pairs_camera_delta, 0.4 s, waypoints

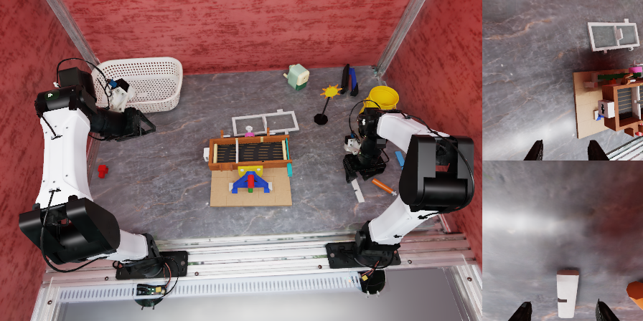R 370 57 869, 4 65 76, 99 -13 6, 48. L -256 -82 729, 46 5 89, 88 -15 -44, 35. Camera 831, -2 -49 -87

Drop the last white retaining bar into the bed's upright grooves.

R: position x=+3 y=+4 z=+15 rotation rx=+1.3 ry=+0.7 rz=+0.1 grip=+1 | L: rotation rx=+0.0 ry=+0.1 rz=+0.0 grip=+1
